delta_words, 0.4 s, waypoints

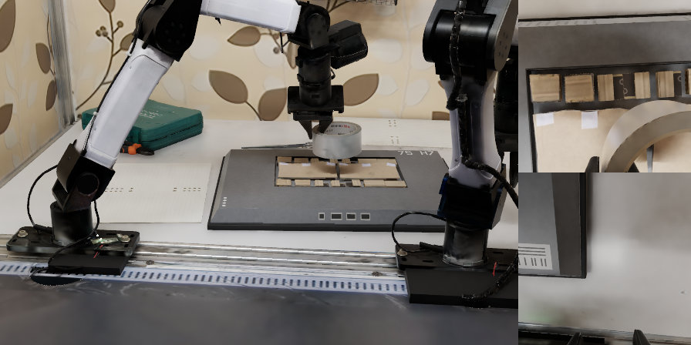R 401 437 1078, 1 100 -1, 100 -1 3, 29. L 108 422 1285, 7 91 41, 100 -4 -7, 14. Camera 534, 0 37 93, 100 0 0

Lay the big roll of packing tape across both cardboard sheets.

R right 0 open 1 L right 5 down 10 away 1 tipaway 1 cw 1 tipleft 1 close 14
